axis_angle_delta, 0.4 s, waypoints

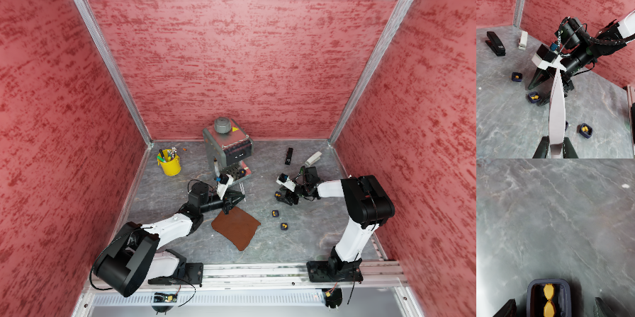R 341 -151 19, 28 65 -71, 92 -40 0, 54. L 248 55 175, 36 -91 -19, -84 -41 35, 8. Camera -139 79 870, 64 -2 -77, -2 -100 1

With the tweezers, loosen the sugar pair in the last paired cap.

right position: -0.3 -0.1 -0.2; rotation: -0.30 0.94 0.15 0.4; gripper: 5.4
left position: 0.0 0.0 0.0; rotation: 0.22 0.66 0.72 0.1; gripper: 0.0
